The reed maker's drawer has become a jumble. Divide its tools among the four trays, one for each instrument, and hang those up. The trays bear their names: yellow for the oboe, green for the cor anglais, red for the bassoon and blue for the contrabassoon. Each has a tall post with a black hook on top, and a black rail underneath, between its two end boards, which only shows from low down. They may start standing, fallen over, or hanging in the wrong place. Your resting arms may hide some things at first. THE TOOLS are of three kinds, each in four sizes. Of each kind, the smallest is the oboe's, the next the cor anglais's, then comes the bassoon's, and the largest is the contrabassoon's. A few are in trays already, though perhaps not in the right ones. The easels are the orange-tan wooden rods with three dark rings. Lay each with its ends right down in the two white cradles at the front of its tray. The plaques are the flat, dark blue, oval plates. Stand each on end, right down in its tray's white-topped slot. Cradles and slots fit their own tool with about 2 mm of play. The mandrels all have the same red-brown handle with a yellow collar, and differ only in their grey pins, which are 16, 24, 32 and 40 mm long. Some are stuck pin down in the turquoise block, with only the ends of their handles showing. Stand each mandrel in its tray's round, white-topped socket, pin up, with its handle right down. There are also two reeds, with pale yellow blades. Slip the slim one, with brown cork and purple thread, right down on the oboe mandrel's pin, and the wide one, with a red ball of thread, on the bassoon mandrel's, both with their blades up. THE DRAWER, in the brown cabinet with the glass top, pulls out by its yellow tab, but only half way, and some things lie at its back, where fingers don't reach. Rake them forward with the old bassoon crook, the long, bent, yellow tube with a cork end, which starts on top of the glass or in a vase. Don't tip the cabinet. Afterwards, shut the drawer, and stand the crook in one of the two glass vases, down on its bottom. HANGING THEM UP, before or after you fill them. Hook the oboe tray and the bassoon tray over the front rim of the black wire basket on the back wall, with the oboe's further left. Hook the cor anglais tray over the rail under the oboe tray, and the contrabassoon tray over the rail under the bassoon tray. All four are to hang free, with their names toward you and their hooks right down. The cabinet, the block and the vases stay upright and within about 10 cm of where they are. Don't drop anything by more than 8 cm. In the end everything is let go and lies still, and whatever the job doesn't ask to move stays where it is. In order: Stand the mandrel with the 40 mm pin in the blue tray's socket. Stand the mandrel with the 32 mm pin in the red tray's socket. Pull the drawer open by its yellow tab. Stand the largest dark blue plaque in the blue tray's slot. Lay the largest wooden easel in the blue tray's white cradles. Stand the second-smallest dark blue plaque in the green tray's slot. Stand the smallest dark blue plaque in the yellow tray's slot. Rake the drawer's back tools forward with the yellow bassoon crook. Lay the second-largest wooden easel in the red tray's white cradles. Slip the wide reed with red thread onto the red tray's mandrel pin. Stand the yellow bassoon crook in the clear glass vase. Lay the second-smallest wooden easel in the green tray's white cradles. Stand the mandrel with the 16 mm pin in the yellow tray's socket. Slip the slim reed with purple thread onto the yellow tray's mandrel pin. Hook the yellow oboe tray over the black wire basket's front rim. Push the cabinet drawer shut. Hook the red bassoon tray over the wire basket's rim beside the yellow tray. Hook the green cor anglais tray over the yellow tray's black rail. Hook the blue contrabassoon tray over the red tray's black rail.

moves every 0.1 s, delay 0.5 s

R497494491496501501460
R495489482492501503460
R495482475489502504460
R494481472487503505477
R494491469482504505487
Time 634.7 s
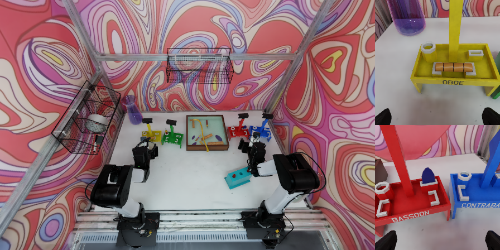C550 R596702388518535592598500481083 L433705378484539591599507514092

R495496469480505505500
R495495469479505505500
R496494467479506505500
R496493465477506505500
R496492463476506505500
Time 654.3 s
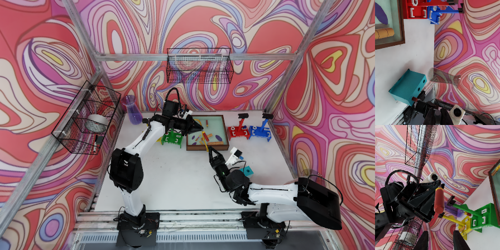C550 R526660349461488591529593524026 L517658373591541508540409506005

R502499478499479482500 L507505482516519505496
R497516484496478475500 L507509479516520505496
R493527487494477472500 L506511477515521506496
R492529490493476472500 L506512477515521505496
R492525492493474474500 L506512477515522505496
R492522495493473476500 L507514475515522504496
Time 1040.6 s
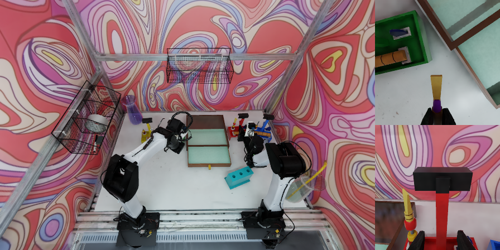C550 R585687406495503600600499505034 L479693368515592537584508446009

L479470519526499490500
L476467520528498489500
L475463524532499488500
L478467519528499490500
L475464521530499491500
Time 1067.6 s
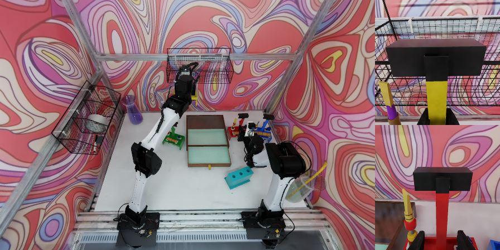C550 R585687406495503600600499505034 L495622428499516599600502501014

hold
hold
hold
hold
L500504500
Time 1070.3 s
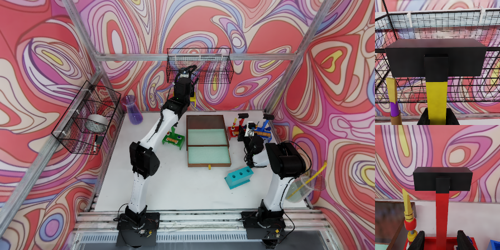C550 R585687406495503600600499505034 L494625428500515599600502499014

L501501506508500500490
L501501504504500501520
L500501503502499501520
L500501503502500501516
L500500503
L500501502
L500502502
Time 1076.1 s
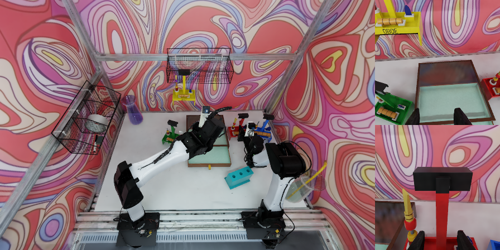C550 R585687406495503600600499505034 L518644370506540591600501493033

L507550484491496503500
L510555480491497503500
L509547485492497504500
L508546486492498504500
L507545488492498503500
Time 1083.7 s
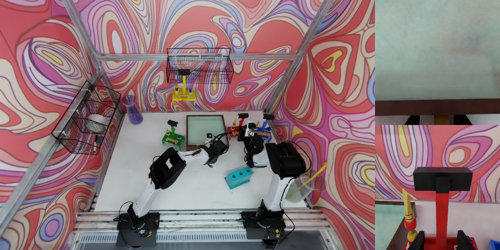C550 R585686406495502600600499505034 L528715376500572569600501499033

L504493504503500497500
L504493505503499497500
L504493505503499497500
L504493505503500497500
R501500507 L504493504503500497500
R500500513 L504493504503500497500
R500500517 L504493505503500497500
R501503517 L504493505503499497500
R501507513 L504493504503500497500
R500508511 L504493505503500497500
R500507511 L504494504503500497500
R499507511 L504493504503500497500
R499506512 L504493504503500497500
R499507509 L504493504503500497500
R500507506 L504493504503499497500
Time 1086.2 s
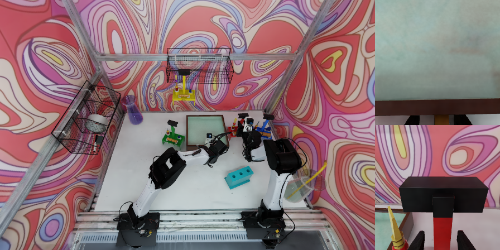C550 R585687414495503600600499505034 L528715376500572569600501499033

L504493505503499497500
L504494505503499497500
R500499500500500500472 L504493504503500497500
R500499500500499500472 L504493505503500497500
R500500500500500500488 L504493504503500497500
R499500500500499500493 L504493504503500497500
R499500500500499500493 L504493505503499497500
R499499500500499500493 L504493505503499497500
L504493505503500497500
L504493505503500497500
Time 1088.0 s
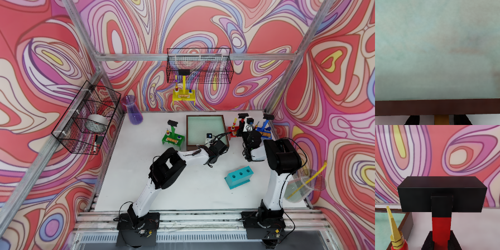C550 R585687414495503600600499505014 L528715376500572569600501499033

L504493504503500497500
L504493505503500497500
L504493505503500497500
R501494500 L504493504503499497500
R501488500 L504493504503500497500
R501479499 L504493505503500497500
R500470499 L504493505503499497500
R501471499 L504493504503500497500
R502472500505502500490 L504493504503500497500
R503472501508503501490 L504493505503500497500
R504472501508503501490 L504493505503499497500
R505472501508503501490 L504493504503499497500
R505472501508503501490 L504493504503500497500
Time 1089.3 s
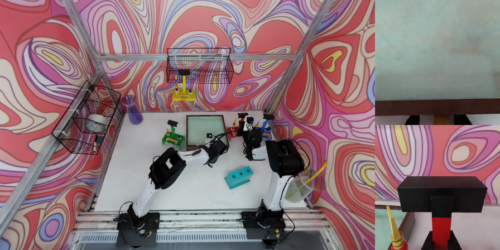C550 R585686414493510599600499507014 L528715376500572569600501499033

R504473502509503501490 L504493505503500497500
R504474502509502501490 L504493505503500497500
R504479502507502500490 L504493504503500497500
R503484501506502500490 L504493504503500497500
R501488500505501500490 L504493505503499497500
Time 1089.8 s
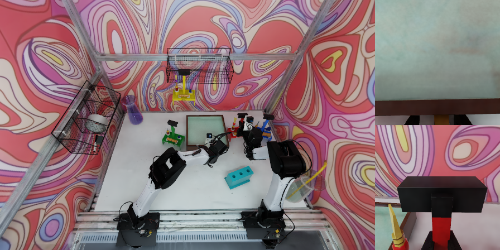C550 R585685414493510599600499507014 L528715376500572569600501499033

R501494500503501500490 L504494504503500497500
L504493504503500497500
L504493505503500497500
R499502500 L504493505503499497500
R499503500 L504493504503500497500
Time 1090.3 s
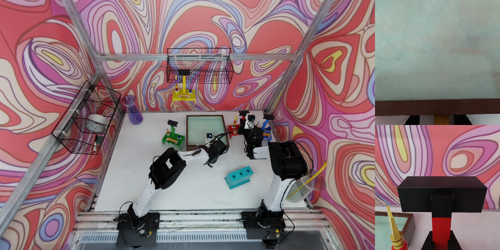C550 R585680414495504600600499505014 L528715376500572569600501499033

R500503500 L504493505503499497500
R500503500 L504493504503500497500
R500503500 L504493504503500497500
R499502500 L504493505503499497500
R499502500 L504493504503499497500
R500502500 L504493504503500497500
R497496500 L504486491503500497500
R494490500 L504480478503500497500
R491484501 L504475467502499497500
R483467501499499500490 L483461471505502498500
R478455501 L460455476506505501500
R475448501497499500490 L438458484508507504500
R474448501496499500490 L432460494510509504500
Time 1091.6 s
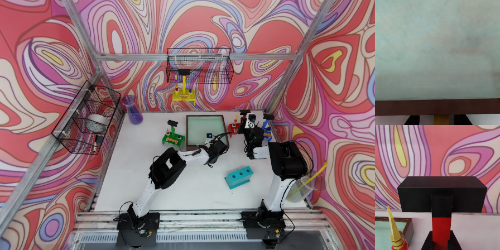C550 R586679414496503600600499504014 L528715376501571570600500499033

R478462501493500500490 L439472497509510504500
R482478501491501499490 L451483496507512505500
R484488501489502499490 L461491494505513505500
R490500501489502499490 L476500491501512505500
R488494501491501499490 L475503493501512504500
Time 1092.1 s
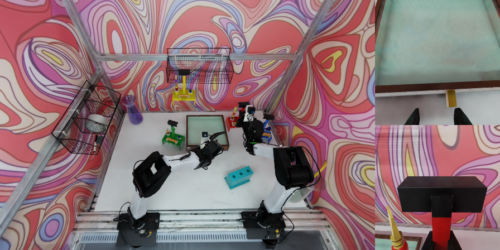C550 R577657415494497600600500506014 L516696372509560579600492494033

R487485499493501499490 L473503495502513504500
R484474499495501500490 L464506497503513504500
R487477498496500500490 L475505494502512503500
R487476497496501500490 L481504498502513502500
R487478497495501500490 L481505501503515502500
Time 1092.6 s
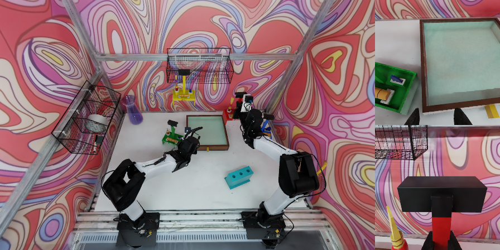C550 R571646416494503600600500506014 L498687377516548586599494486033

R483476498494501500490 L474508505503515502500
R485483498495501500490 L481510500501513503500
R485484498495501500490 L490507503502515502500
R484487499493502499490 L492507507502516501500
R481484500492502499490 L486510513502516501500
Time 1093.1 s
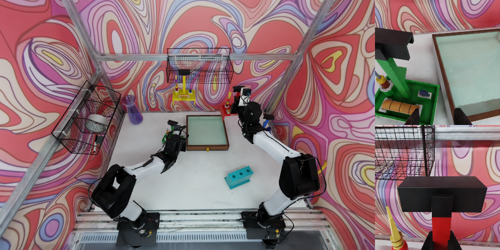C550 R566635417495503600600500505014 L485684382521540589598495479033

R483490501493501499490 L491518508499513502500
R477499504491502499490 L507518498497512501500
R472510508487504498490 L516513491496511500500
R469514510486504498490 L517511489495510500500
R468521510486503498490 L514515489494508500500
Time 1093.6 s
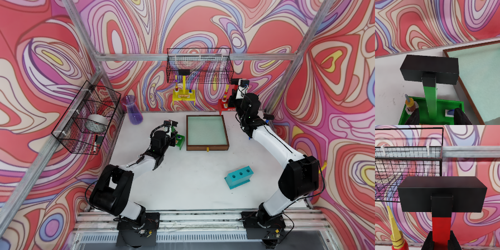C550 R559621415495503600600501505014 L470681392526530592596499473033

R474528511486503498490 L513516489493507500500
R479532513486504498490 L513516489493506500500
R482533513487503497490 L510516490493505501500
R484532510488502497490 L507516491493503501500
R486528508490502498490 L504513493494502501500
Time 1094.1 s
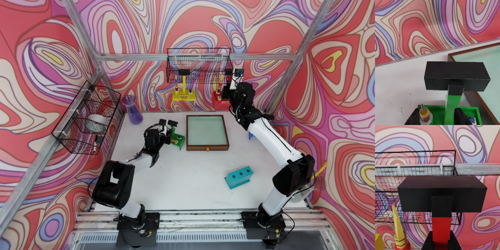C550 R547611416496505600600504503014 L469682394531528591595501468033

R488522508492501498490 L501510495496501501500
R488517508493501498490 L499506497
R489516509493500498490 L499503498
R489516508493500498490
R489519507493500497490
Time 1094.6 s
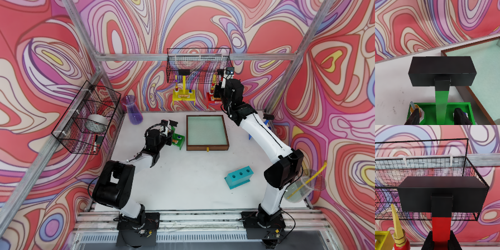C550 R542615419499513599600504501014 L472684392535532588593499463033

R491521506493500497490 L499498500
R492523506493500497490 L499497500
R493523505493500497490 L499497500
R494522505494500497490 L499497501
R494520505494500497490 L500497501
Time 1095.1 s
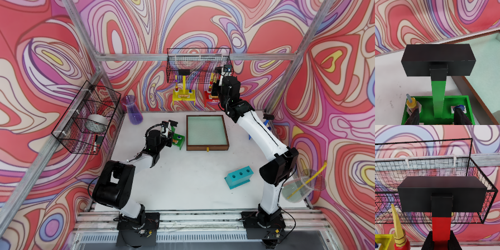C550 R539613420499514599600505500014 L472686391535534587593499463033

R494520505495500497490 L500497501
R495518504495500498490 L500497501
R496514503496500498490 L500497501
R498508501 L500497501
L500497501
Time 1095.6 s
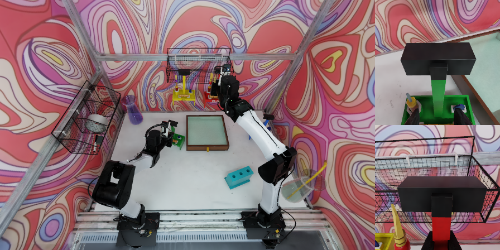C550 R539614420499516599600504500014 L472686391535534587593499463033

R501497499 L500497501
R501495499 L500497501
R501495499 L500498501
R501496499 L499498500
R501496499 L500498500
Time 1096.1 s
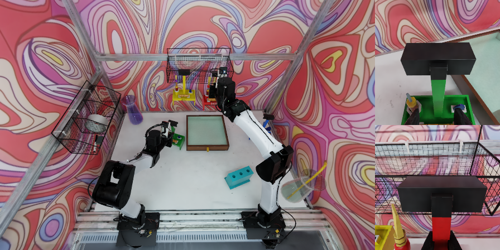C550 R537620422500521598600502500014 L472686391535534587593499463033

R501496499 L500498500
R501496499 L500499501
R501496499
R501496499
R501497508
R501497514
R501499518
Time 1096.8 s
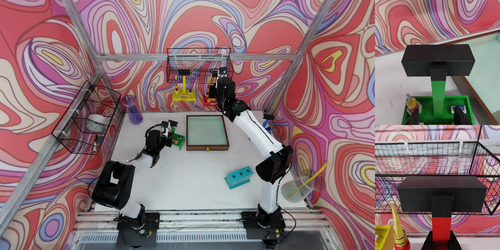C550 R537619422500521598600502500014 L472686391535534587593499463033

R499510519
R500519519496499498490
R500521518495498497490
R499519513495498498490
R498515512496498498490
R498512512497498498490
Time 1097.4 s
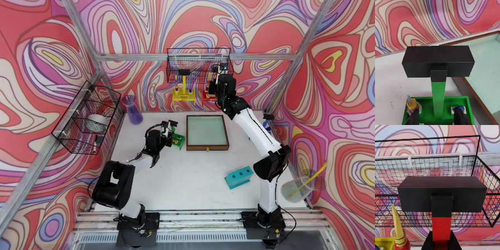C550 R537613424500515599600505500014 L472685391535533587593499463033

R498512513497498498490
R499514514496498498490
R500517511495498498490
R500518509495498497490
R499518506495498497490
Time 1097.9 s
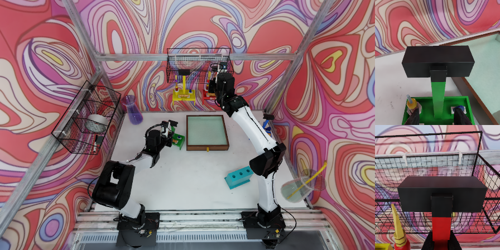C550 R537614428500516599600504499014 L472685391535533587593499463033

R499516506496498498490
R499515506497498498490
R498515506497498498490
R499515506497499498490
R499513505497499498490
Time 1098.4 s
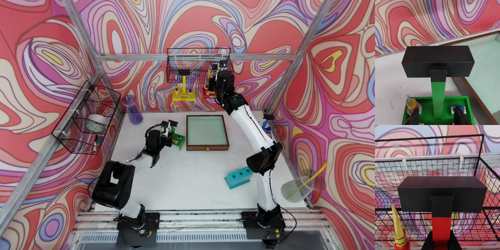C550 R537615430500517599600504499014 L472685391536533587593499463033

R498512504497500498490
R499509503
R499505501
hold
R501493497
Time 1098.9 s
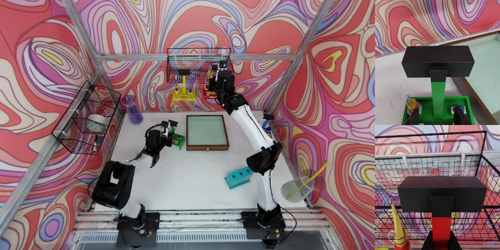C550 R537616431499518598600504501014 L472685391536533587593499463033

R501493497
R501493497
R501493498
R501493498
R501494498
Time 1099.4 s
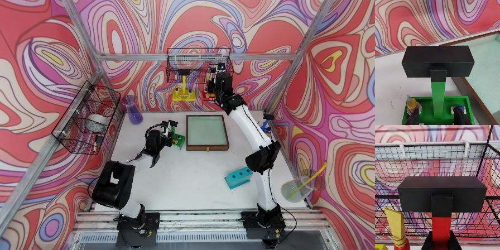C550 R537620432499521598600502501014 L472685391536533587593499463033

R501497499
hold
hold
R501502500
R502505500501500501490
R502505500
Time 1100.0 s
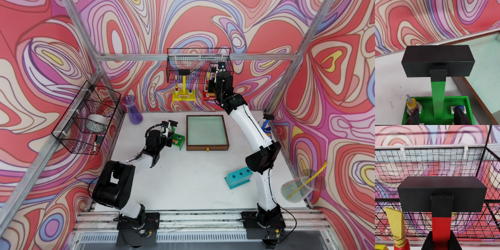C550 R537619432499521598600502501014 L472686391535533587593499463033

R503502498
R503502499502499501490
R503502499
R502502498
R501503497
R501503497
R501503496
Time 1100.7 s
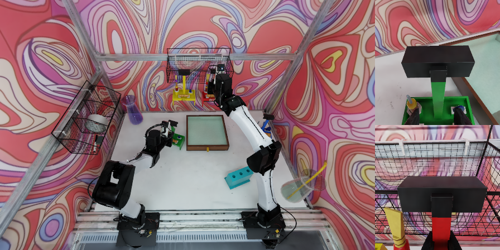C550 R537622432499520598600502500014 L472686391535533587593499463033

R501503496
R501503496
R501503496
R501503496
R501503496
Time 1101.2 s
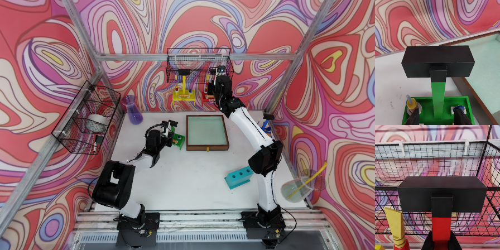C550 R537622432499517598600503501014 L472686391535533587593499463033

R501503497
R500503498
R500503499
R500503500
R501503500
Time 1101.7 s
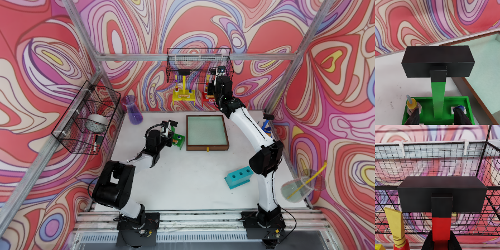C550 R537622431499518598600503501014 L472686391535533587593499463033

R500503500
R500503500
R500503500
R500503500
R500503500
R500503500
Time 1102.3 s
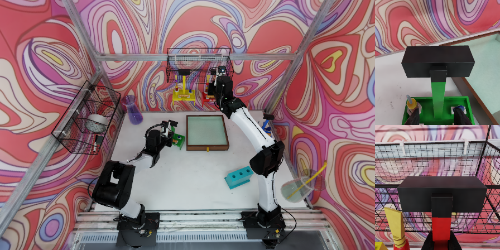C550 R537622431498518598600503501014 L472686391535533587593499463033

R500504501506500500490
R501504502513500500490
R500504502512500500490
R499503504508501500490
R500503502502502500520
R501504502501502500520
R501504502501502500516
R501504502
R500501502
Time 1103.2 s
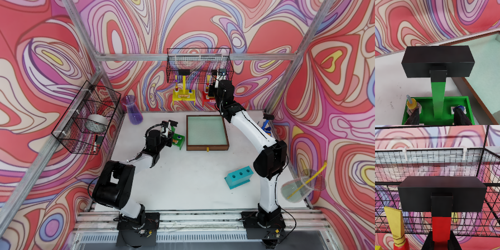C550 R538622431497508600600503503015 L472686391535533587593499463033

R500498502
R499498494
R499499486
R498500480
R497493477
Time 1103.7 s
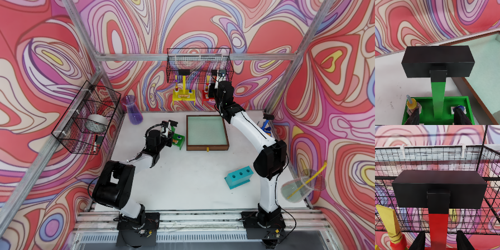C550 R538623431499508600600503501032 L472686391535533587593499463033

R497488479
R498490483
R498494487
R498498490
R497500490
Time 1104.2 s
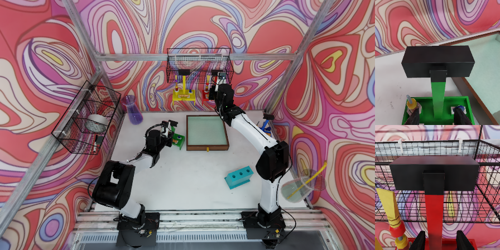C550 R539625427499509600600502500032 L472686391535533587593499463033

R497500490
R497498489
R497496492
R498496495
R497498497
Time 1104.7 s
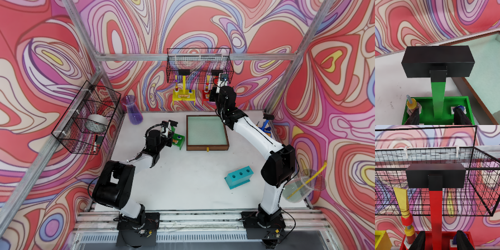C550 R539623422500507600600503500032 L472686391535533587593499463033

R497500498
R497500498
R497500498
R497499498
R498499499
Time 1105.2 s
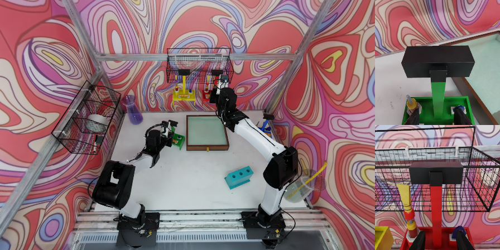C550 R539623420500507600600503500032 L472686391535533587593499463033

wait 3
L503502505
L505504510
L506505513
L506504512
L504501510
L503499509
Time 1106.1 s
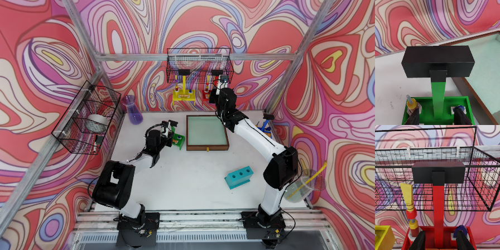C550 R538623419499507600600503501032 L472686392536534587593499462033

L503499509
L503499509
L503500509
L502499506
L500499503
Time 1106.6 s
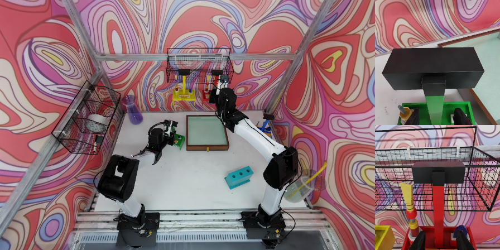C550 R538623419499507600600503501032 L474689396536535587593499462033

hold
L500498501
hold
L500499501501499499473
L500499500501499499473
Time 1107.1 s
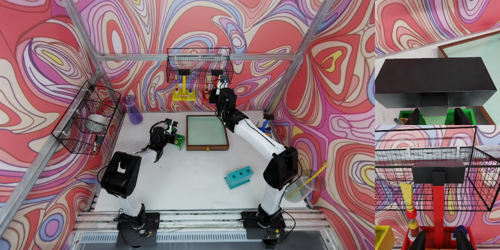C550 R538623419499507600600503501032 L475689399536534587593499462033

L500500500500499499487
L501500500500500499493
L501500500500500500493
L501500499500500500493
hold
hold
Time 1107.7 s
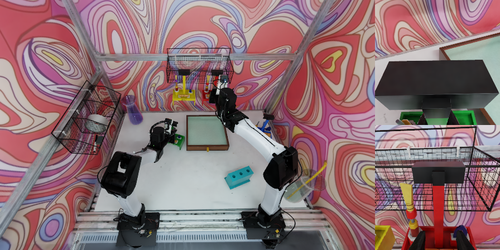C550 R538623419499507600600503501032 L475689399535534588593499463014

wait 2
L500494500
L499488500
L499479500
L499471499
L499472499
L499473499
L499473501505500498490
L499473502506500498490
